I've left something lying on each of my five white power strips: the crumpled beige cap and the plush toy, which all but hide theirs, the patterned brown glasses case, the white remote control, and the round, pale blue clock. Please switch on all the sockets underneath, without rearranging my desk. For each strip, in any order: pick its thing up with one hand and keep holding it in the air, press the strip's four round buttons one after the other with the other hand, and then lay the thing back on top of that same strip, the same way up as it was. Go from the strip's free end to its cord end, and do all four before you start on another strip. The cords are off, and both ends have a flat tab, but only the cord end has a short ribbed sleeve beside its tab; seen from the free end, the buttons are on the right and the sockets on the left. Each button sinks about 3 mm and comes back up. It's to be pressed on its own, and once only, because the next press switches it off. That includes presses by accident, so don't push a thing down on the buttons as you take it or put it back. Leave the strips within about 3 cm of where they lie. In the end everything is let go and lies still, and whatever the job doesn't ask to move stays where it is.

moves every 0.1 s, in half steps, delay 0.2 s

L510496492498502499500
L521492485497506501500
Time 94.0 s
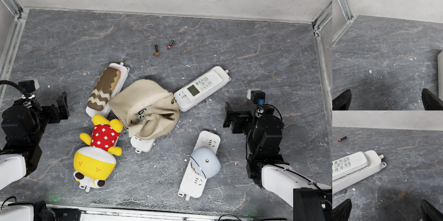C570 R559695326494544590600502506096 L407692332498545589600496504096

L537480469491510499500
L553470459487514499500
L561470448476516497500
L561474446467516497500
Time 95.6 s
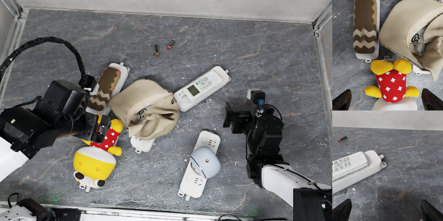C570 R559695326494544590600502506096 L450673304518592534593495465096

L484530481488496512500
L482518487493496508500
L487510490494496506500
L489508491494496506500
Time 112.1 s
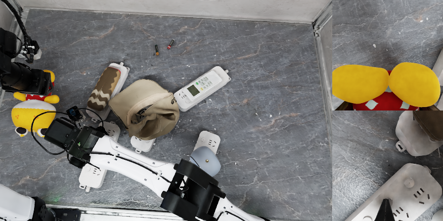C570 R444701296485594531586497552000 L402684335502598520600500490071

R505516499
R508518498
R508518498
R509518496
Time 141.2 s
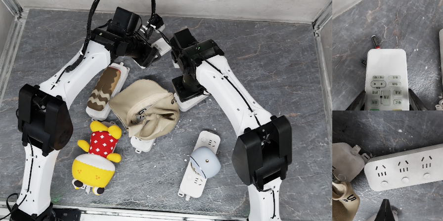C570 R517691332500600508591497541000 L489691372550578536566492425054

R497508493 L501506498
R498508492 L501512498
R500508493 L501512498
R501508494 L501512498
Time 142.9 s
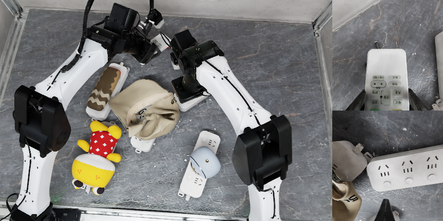C570 R517692331498600506591499542000 L489688373552577538566493425054

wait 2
R503518502497500498500
R505536503493500496500
R505550499490500494500
R505554499488500493500
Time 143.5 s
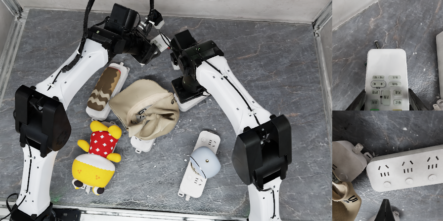C570 R517693331498600505591499541000 L488688373551577538566493425054

R504542498491500495500
R503532499493500496500
R503522499
R503518499
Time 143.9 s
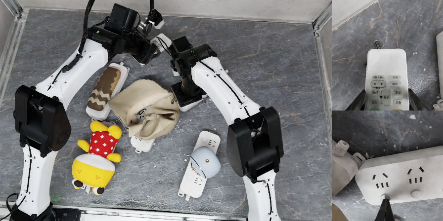C570 R517702330502600497591499541000 L488689373551577538566493425054

R503518499
R503518499
R503514499
R503514499
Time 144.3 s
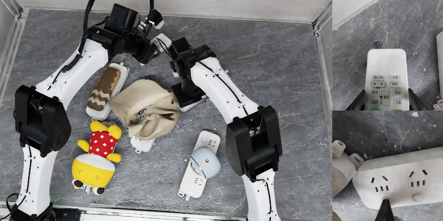C570 R518703330502600497591499541000 L488689373551577538566493425054

R503514499
R503514499
R503514499
R503514499
R503514499
R503514499
R503514499
R503514499
R503514499
R498476503508500502500
R495438509515500507500
R501422514518500509500
R506406520523502509500
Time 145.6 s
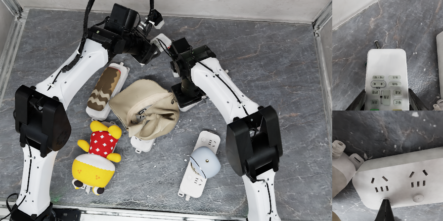C570 R518703330502600497591499541000 L488689373551577538566493425054

R528412535523510509500
R547424547521514508500
R546444544516514505500
R536460533511510504500
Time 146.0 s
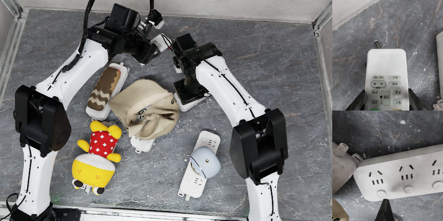C570 R520698332500600502592499539000 L488689373551577538566493425054

R512464519510504503500
R498468511508500502500
R491468507508498502500
R491470507508498502500
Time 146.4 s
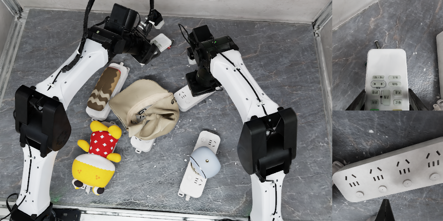C570 R527696337499600504595499532000 L488689373551577538566493425054

R491470507506498501500
R491470507506498501500
R492472505506498501500
R495484497
R498490492
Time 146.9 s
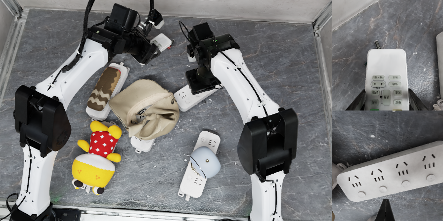C570 R527694339498600507595499532000 L488688373551577538566493425054

R499490495
R500490496
R502490497
R501490498
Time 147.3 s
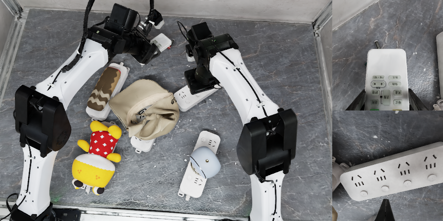C570 R526694338498600506595499532000 L488688373551577538566493425054

R501494498
hold
R501506498
R500506500
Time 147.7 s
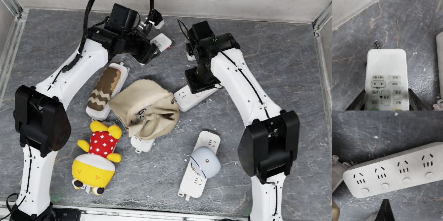C570 R526692338498600508595499533000 L488688373551577538566493425054

R500504500
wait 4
R499516502497500498500
R502528501494500499500
R500540500490500497500
R501552498489500496500
R502562497484500495500
R502564497484500495500
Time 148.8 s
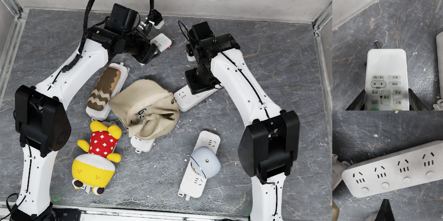C570 R526693338498600507595499533000 L488688373551577538566493425054

R502562497486500496500
R502554497487500494500
R502550497490500497500
R503552495490500497500
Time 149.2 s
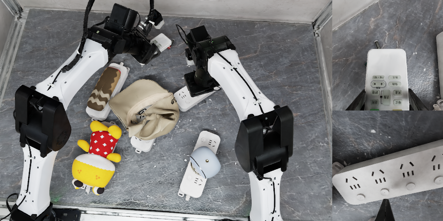C570 R526698337500600502594499533000 L488688373551577538566493425054

R502546497492500498500
R502542497492500498500
R501536498492500498500
R501536498492500498500
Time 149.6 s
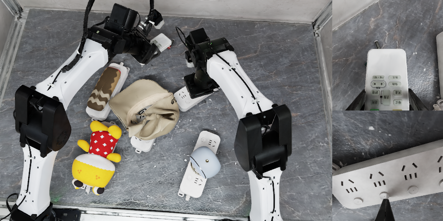C570 R526700337500600501594499533000 L488688373551577538566493425054

R502536497492500498500
R502536497492500498500
R502530497493500496500
R503518499
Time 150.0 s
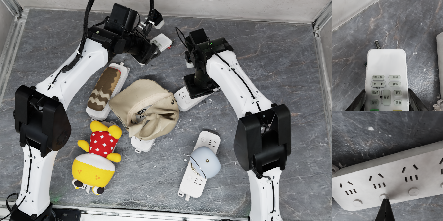C570 R526702337500600500594499533000 L488688373551577538566493425054

R503514499
R501514498
R501512498
R501512498
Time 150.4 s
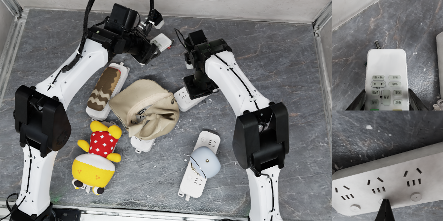C570 R526703337501600499594499533000 L488688373551577538566493425054

R501512498
R501512498
R501512498
R501512498
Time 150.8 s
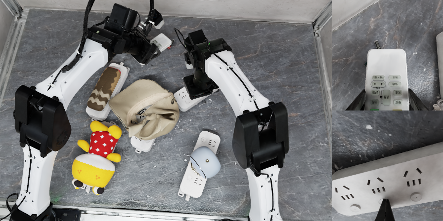C570 R526703337501600499594499533000 L488688373551577538566493425054

R501512498
R501512498
R498474503505500503500
R498436508513500506500
R503420514519502507500
R509402520524504507500
R529406534525510508500
R548412548525516508500
R552424550522516506500
R544434543519514507500
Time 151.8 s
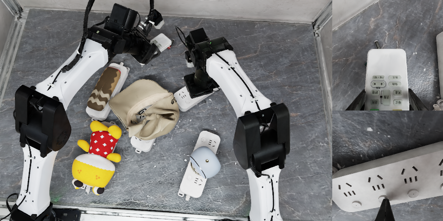C570 R527701338500600501595499532000 L488688373551577538566493425054

R522446525514508504500
R508456510510504503500
R499458506510500503500
R500458504510500503500
